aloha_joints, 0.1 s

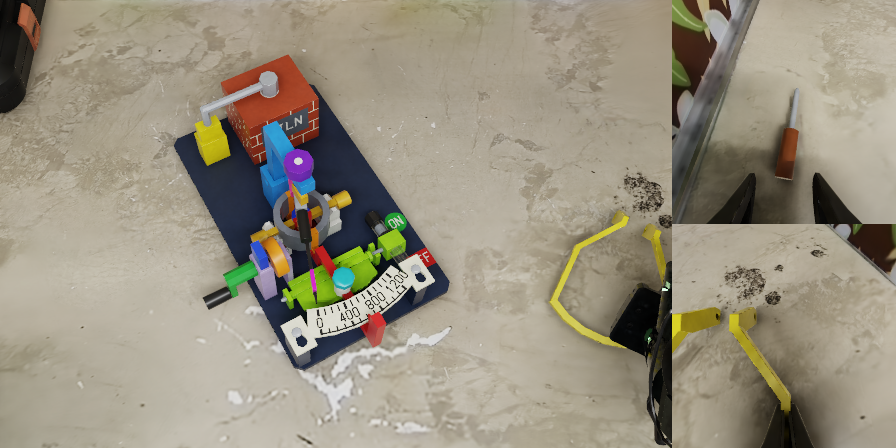R joints -1 63 11 8 21 21, 262 -361 30, 66 -36 -66, -49 -87 -1, 6. L joints 59 78 20 5 38 39, 226 477 30, 77 7 -64, 11 -99 2, 41. Camera 11 17 709, 46 -3 -89, -3 -100 2
[1.033, 1.362, 0.347, 0.080, 0.667, 0.673, 0.43, -0.019, 1.103, 0.195, 0.133, 0.365, 0.359, 0.06]

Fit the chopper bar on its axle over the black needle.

[0.980, 1.454, 0.320, 0.271, 0.616, 0.599, 0.43, -0.019, 1.103, 0.195, 0.134, 0.365, 0.359, 0.00]
